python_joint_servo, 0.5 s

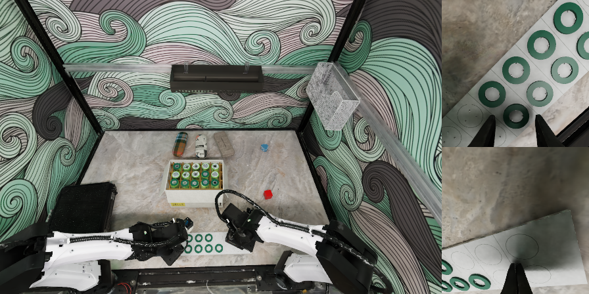R joints 50 73 30 -37 -3 75, 122 -143 16, 7 17 -98, -41 -89 -18, 0. L joints -68 76 33 -29 -7 -24, 106 80 28, 21 -23 -95, -70 -71 2, 39. Camera -117 -58 865, 65 -4 -76, -3 -100 2
right.servo_j([0.873, 1.277, 0.518, -0.649, -0.057, 1.308])
right.gripper.move(0.000)
left.servo_j([-1.191, 1.334, 0.570, -0.512, -0.114, -0.416])
left.gripper.move(0.039)

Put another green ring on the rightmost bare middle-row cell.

right.servo_j([0.871, 1.300, 0.498, -0.682, -0.050, 1.305])
left.servo_j([-1.192, 1.406, 0.594, -0.517, -0.109, -0.415])
left.gripper.move(0.040)
